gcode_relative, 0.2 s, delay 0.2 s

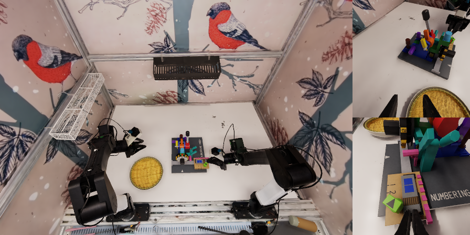R 244 -119 44, 12 85 -52, 99 -14 0, 2. L 284 242 184, 38 -77 -52, -90 -44 0, 32. Camera -119 63 883, 64 0 -77, -2 -100 -1

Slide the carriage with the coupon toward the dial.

T1 G91 G1 X0.2 Y5.2 Z0.2 A-0.3 B0.2 C-0.1 S0.7
T2 G91 G1 X0.0 Y0.0 Z0.0 A0.0 B0.0 C0.0 S31.7
